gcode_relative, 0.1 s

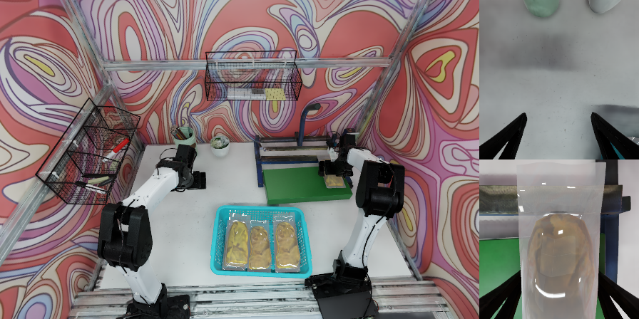R 429 -433 61, 37 -5 -93, -13 -99 0, 92. L 406 187 127, 42 -2 -91, -6 -100 0, 92. Camera -142 52 880, 65 -8 -75, -13 -99 -1

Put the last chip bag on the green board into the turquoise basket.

T1 G91 G1 X0.0 Y0.0 Z0.0 A0.0 B0.0 C0.0 S51.7
T2 G91 G1 X0.0 Y0.0 Z0.0 A0.0 B0.0 C0.0 S92.2
